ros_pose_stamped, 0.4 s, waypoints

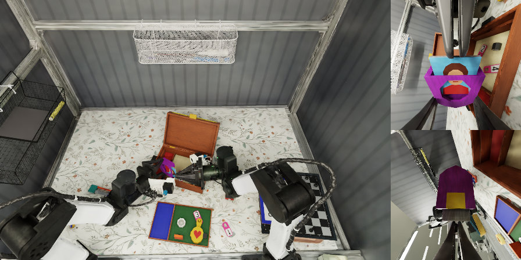R 273 6 143, -2 99 -10, -36 -10 -93, 7. L 321 76 118, 78 -58 -25, -37 -9 -93, 61. Camera -122 -49 882, 63 -1 -77, -2 -100 0
right_pose: {position: {x: 0.2726, y: 0.0063, z: 0.1426}, orientation: {x: -0.730, y: 0.129, z: 0.131, w: 0.658}}
right_gripper: {position: 0.0069}
left_pose: {position: {x: 0.3208, y: 0.0758, z: 0.1185}, orientation: {x: -0.455, y: 0.648, z: -0.580, w: 0.191}}
left_gripper: {position: 0.0614}

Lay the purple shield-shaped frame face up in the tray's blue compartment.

right_pose: {position: {x: 0.2873, y: 0.0188, z: 0.1372}, orientation: {x: -0.729, y: 0.134, z: 0.129, w: 0.659}}
right_gripper: {position: 0.0053}
left_pose: {position: {x: 0.3209, y: 0.0759, z: 0.1184}, orientation: {x: -0.455, y: 0.648, z: -0.580, w: 0.192}}
left_gripper: {position: 0.0203}
